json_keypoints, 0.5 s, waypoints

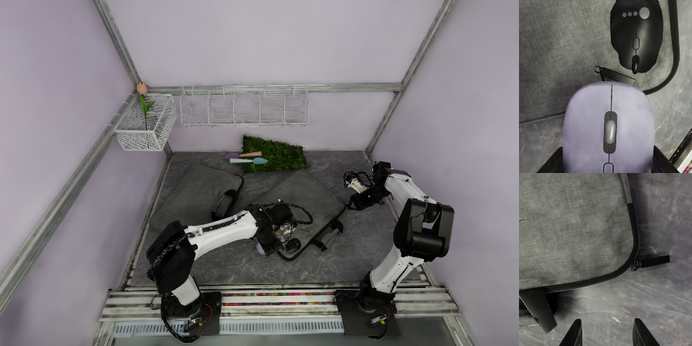R 343 -342 82, 15 26 -95, 42 -89 -18, 35. L 182 24 92, 9 -19 -98, -91 -42 0, 57. Camera -119 72 875, 64 -1 -77, -2 -100 0
{"right": {"points": [325.8, -372.6, 196.5, 331.8, -317.1, 86.7, 355.1, -365.9, 77.1]}, "left": {"points": [171.6, 46.4, 209.8, 147.4, 7.8, 92.2, 217.5, 40.4, 92.5]}}

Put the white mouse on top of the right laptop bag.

{"right": {"points": [364.0, -397.8, 189.6, 343.9, -353.2, 76.7, 392.4, -376.1, 71.9]}, "left": {"points": [289.1, -5.2, 216.2, 293.6, -37.2, 99.3, 320.6, -12.9, 99.3]}}
